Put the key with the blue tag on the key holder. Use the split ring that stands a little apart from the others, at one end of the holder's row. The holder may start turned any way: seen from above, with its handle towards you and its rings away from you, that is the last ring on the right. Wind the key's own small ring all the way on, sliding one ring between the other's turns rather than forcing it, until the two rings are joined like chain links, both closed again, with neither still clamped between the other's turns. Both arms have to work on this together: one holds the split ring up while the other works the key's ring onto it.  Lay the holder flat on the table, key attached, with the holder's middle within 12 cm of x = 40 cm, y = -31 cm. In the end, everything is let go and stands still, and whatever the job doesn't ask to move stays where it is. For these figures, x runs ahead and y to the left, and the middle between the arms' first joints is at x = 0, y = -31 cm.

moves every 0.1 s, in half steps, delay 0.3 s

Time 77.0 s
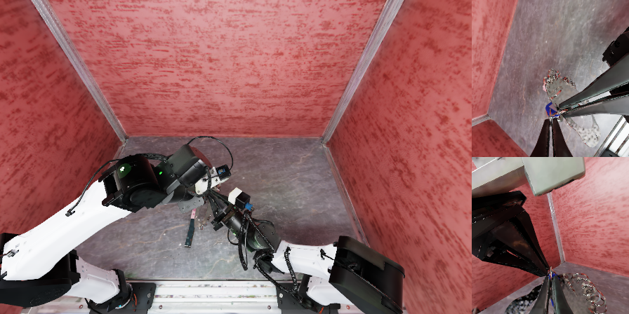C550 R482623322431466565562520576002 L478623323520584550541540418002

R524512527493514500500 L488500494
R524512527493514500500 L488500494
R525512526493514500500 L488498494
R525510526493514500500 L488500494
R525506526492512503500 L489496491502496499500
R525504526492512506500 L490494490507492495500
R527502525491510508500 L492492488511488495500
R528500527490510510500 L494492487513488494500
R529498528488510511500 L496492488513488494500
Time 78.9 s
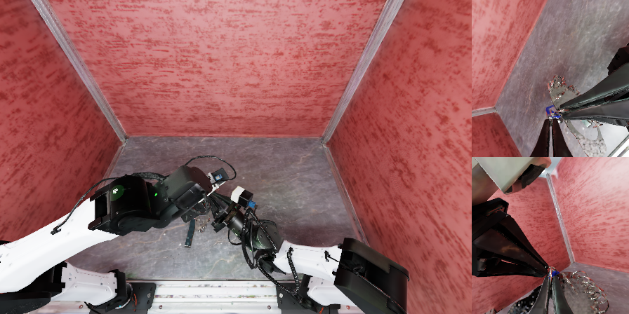C550 R481620320429464560553527580002 L478620320520573566554548431002

R532510539489520502500
R532510539492520503500
R532510539492520503500
R531510537491520504500 L501502497506498501500
R531508537491518504500 L502504496511494498500
R531508537489518505500 L502504496515490497500
R531508537490518507500 L504504495515490497500
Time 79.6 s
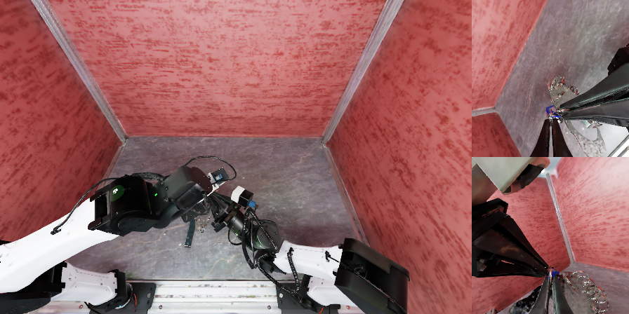C550 R481620320429464560553528580002 L478619320519573566554548431002

R531506537490518507500 L507504495515490497500
R532506539490518507500 L507506495517490496500
R531506537488518508500 L507506495517490496500
R531504537488518508500 L508506494517490496500
R532506539490518507500 L509506496512494499500
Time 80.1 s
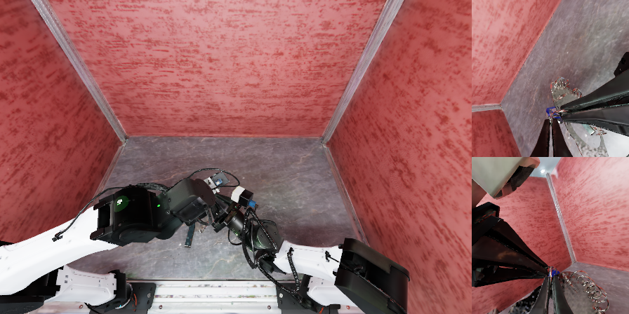C550 R481620320428464560552529580002 L478620320516565574560553440002

R532506539490520507500 L509506496507498500500
R532506539492520506500 L509506496
R532506539492520506500 L509506496
R533504538492520506500 L509506496
R532506539492520506500 L509506496
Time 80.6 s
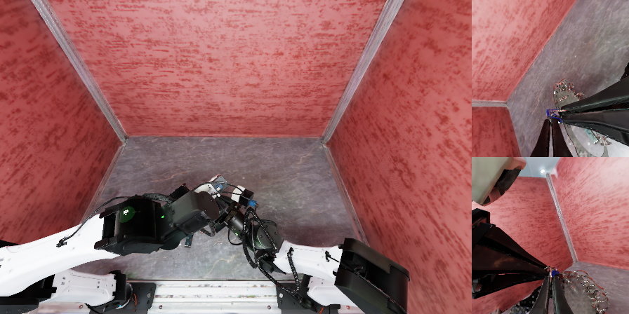C550 R481620320428464559551531580002 L478620320513558580564557448002

R532506539493520505500 L509506496
R532504539493520505500 L509506496
R531506537493520505500 L509506496
R533500533493516507500 L511500495507508500500
R531496527491510508500 L513494494516516499500
R529492521492506510500 L514490495523520499500
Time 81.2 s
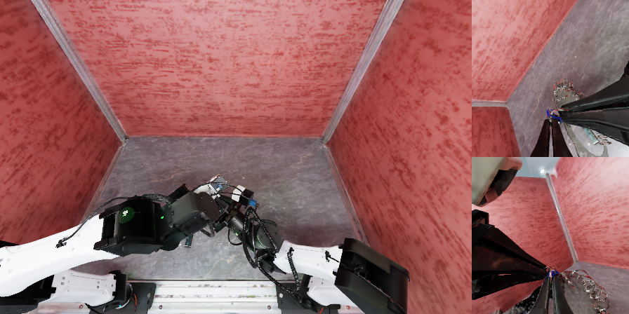C550 R482620320429464560551532580002 L478619320514558581564557448002

R532488519492504510500 L518484495526524499500
R534484518494504512500 L520480498528526498500
R534484518494504512500 L522480500529526500500
R530486516492502513500 L522480500527528501500
R532486515492502513500 L523478501527528501500
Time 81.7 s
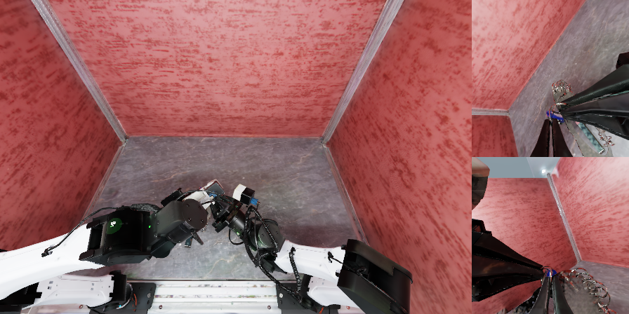C550 R482619319426463557546534582002 L478618318524548585561560449002

R530490516494504512500 L524482503520520501500
R528494520494508509500 L522486504513514501500
R526500521495510506500 L519492506507508503500
R525504522495510503500 L517498508504506502500
R522504521495510503500 L516500506
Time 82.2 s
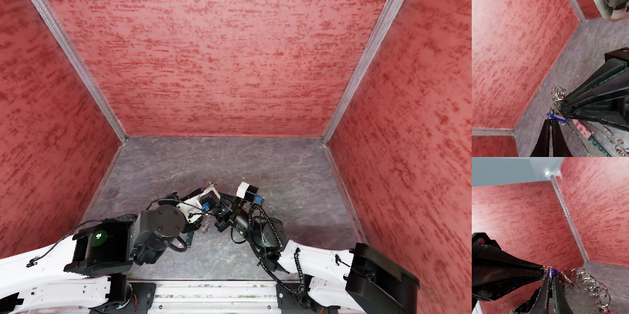C550 R483616318425461554540538583002 L479615317536536586555566449002

R522506521495512503500 L516500506
R522506521495512503500 L513502505
R522506521497512502500 L513502505
R523502516495508503500 L516496501508508494500
R524496510496502505500 L517490496516514491500
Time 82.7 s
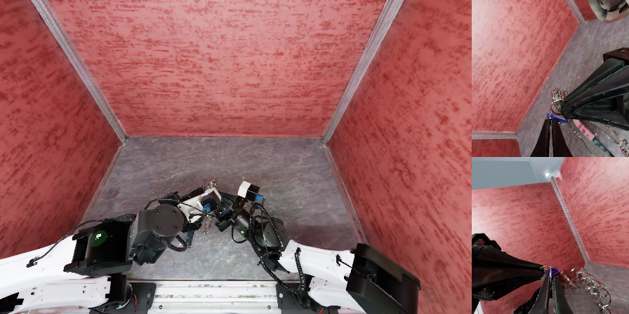C550 R483616318425461553540538584002 L479614317536535586554568450002

R523492506496498505500 L517486493521520488500
R526486502498496508500 L520480491524524489500
R527486501498496508500 L522476490526524489500
R527484501497496509500 L523474491526526489500
R526486499497496509500 L523474491526526489500
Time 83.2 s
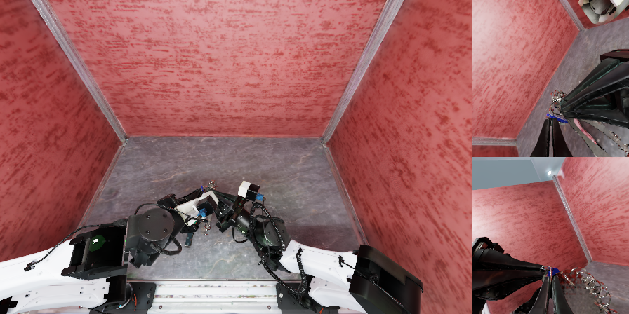C550 R483615317423461550536538585002 L479614316544527586554568451002

R525486497497494509500 L523474491526526492500
R522488497497494509500 L522476492526526492500
R522488497497492507500 L522476492526526492500
R520486494497490507500 L519476489528528491500
R519484492497488507500 L520472486529528490500
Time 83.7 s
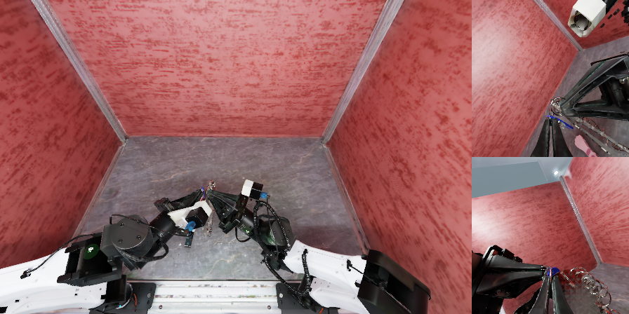C550 R484612315421458544528539588002 L480610313557512581552571453002

R516484489497488507500 L520472484529528490500
R516482489497486507500 L520470484531528488500
R514482488499486506500 L519468482531530488500
R513482486499484506500 L517468483531530488500
R510480486499484506500 L516466481531530488500
